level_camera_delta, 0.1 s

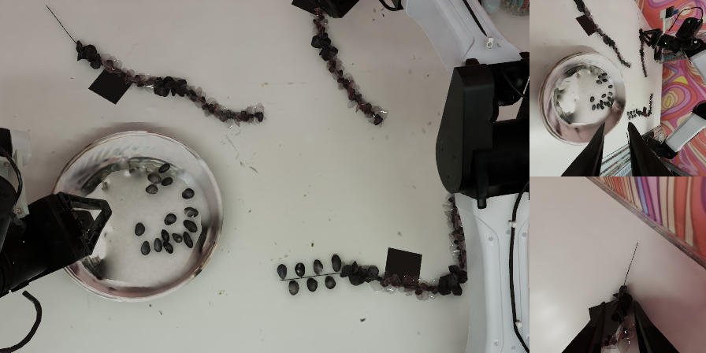R 128 834 610, -51 75 41, 65 2 76, 35. L -130 699 213, 51 65 56, 72 -68 13, 27. Camera 853, 7 94 35, 100 -7 0

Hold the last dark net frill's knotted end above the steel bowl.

R517452471495509501501 L500500500500500500501
